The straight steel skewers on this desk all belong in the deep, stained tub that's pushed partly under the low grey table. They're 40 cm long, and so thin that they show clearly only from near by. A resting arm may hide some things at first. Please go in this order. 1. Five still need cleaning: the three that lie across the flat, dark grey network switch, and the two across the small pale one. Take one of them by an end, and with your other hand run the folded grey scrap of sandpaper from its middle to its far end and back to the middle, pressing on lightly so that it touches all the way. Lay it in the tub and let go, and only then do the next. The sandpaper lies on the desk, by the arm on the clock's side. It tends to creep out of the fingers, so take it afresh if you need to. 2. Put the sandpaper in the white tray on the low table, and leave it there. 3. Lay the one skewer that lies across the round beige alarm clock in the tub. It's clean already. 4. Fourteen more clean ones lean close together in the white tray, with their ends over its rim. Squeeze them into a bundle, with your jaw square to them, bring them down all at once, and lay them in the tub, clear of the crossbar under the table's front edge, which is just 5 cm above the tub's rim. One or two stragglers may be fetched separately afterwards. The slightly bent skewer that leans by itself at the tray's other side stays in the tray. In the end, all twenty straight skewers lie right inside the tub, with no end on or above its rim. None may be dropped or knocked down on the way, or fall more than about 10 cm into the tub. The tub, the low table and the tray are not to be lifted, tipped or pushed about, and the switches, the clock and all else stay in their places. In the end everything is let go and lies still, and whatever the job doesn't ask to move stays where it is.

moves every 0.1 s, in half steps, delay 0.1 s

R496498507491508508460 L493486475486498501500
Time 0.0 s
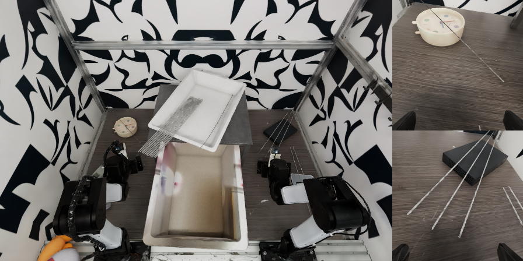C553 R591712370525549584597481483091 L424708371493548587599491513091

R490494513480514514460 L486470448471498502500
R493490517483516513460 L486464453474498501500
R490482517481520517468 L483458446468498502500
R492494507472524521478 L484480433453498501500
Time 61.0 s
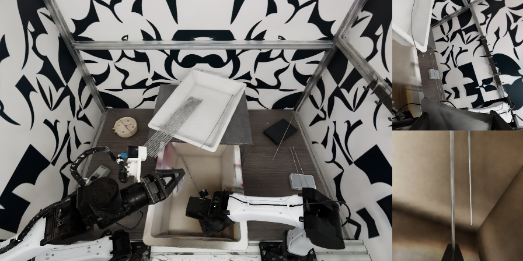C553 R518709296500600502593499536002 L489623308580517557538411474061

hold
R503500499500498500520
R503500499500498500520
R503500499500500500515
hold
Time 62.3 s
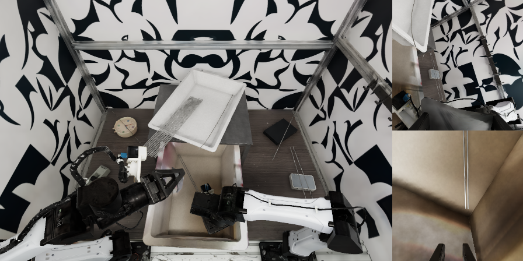C553 R519687297492599510591504542020 L489623308580517557538411474061

R595412548512510495500
R595438555511516497500
R588456551508518498500
R561470535505512499500
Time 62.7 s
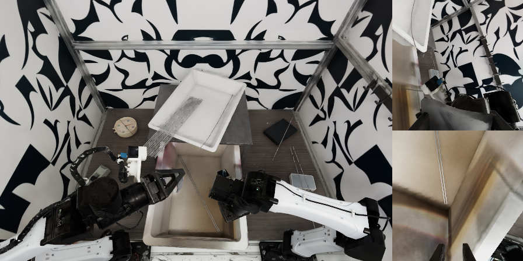C553 R533676305493598516594501534020 L489623308580517557538411474061

R564478530505512499500
R572484528505516499500
R586486531507522500500
R569486524506516501500
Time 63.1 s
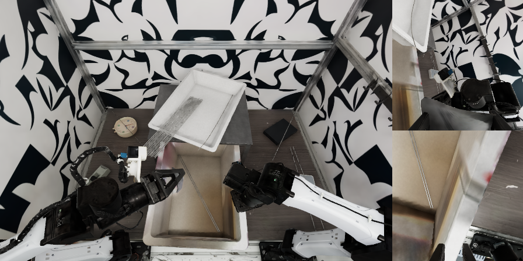C553 R544673310495598519597500524020 L489623308580517557538411474061

R566492522504516500500
R569498529504518498500
R582502534504522498500
R562498525504514500500
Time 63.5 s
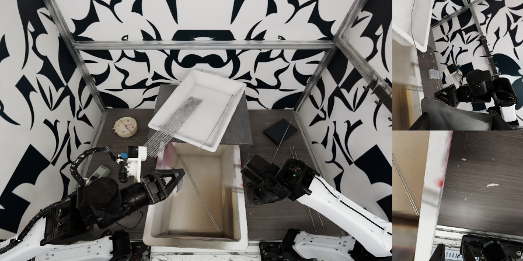C553 R556673315498598521599499511020 L489623308580517557538411474061

R558500527504514500500
R560504532502516501500
R570510543502520501500
R547506534502512504500
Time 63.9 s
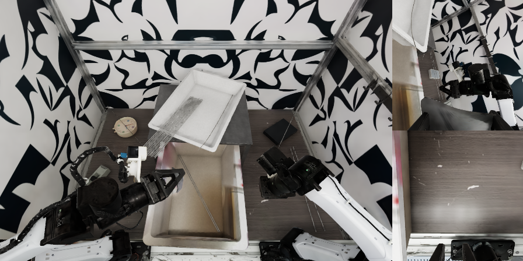C553 R568674320504598521600497497020 L489623308580517557538411474061

R537506540504510505500
R536508549505510507500
R547514562505518507500
R534512552503512506500
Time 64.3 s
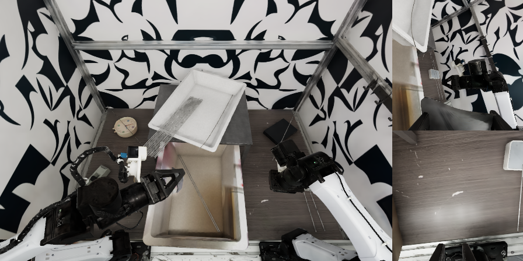C553 R577676325507598520599496486020 L489623308580517557538411474061

R530514557503510506500
R535514562505512507500
R546518573505518507500
R533510563506512506500
